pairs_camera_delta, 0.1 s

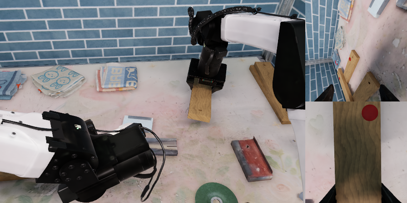R 151 -42 782, -1 53 85, 97 20 -11, 58. L -142 87 542, -27 -15 95, 33 91 24, 66. Camera 561, 3 -75 -66

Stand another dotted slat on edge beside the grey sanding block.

R: position x=-8 y=-21 z=-35 rotation rx=+2.8 ry=+2.4 rz=+4.1 grip=-40 | L: position x=+36 y=-16 z=-12 rotation rx=+7.9 ry=+0.9 rz=+6.2 grip=-1
